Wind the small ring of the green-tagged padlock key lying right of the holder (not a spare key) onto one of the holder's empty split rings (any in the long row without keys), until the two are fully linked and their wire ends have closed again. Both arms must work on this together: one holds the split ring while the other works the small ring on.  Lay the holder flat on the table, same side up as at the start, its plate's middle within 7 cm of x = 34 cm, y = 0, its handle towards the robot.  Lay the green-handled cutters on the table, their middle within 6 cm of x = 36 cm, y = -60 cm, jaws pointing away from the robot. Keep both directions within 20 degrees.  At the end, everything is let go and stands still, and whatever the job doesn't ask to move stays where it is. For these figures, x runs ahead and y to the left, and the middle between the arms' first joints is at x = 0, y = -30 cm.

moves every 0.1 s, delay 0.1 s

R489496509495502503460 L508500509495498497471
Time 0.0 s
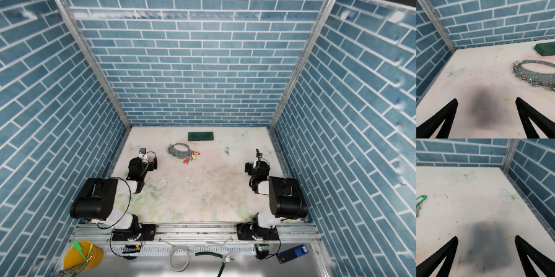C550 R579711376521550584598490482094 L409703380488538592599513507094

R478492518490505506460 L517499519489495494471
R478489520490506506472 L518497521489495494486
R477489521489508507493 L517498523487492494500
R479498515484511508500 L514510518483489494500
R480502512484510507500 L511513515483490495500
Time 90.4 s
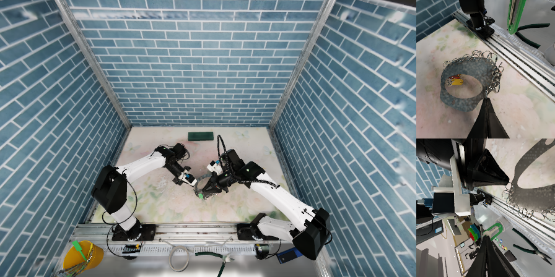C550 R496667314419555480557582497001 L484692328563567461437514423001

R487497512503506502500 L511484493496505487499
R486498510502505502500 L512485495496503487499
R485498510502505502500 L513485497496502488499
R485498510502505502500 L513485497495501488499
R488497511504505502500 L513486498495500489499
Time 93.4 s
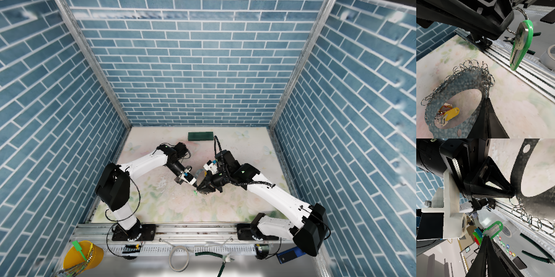C550 R491668316418555485556582492001 L486688327568558456436518426001

hold
hold
hold
hold
hold
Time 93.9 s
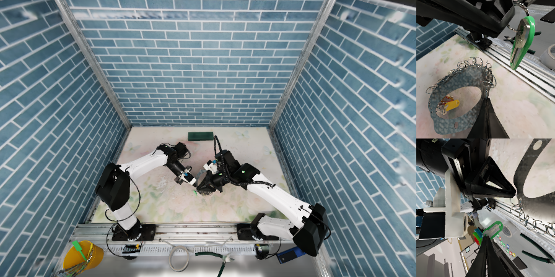C550 R491667316417554485556583492001 L486688327568559456436518426001

hold
hold
hold
hold
hold
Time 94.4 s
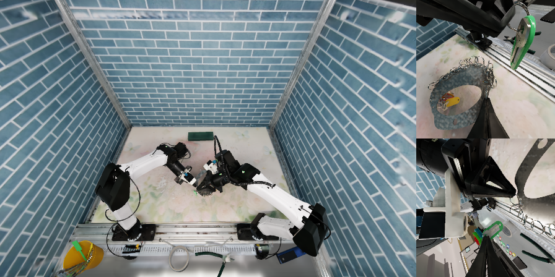C550 R491667316418554485556582492001 L486688327568559456436518426001

hold
hold
hold
hold
hold
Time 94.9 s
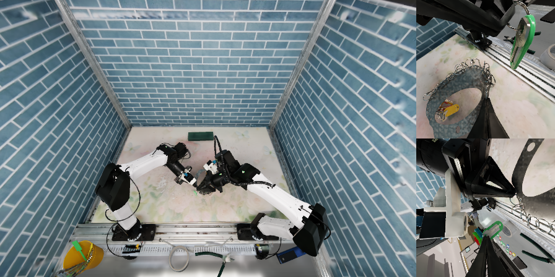C550 R491667316418555485556582492001 L486688327568559456436518426001

hold
hold
hold
hold
hold
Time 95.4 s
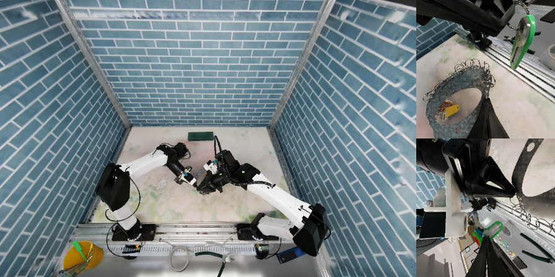C550 R491667316418555485556582492001 L486688327568559456436518426001

hold
hold
hold
hold
hold
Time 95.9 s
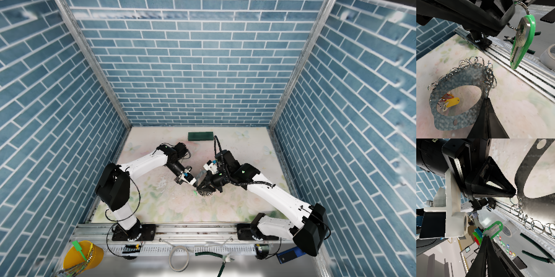C550 R491667316418555485556582492001 L486688327568559456436518426001

hold
hold
hold
hold
hold
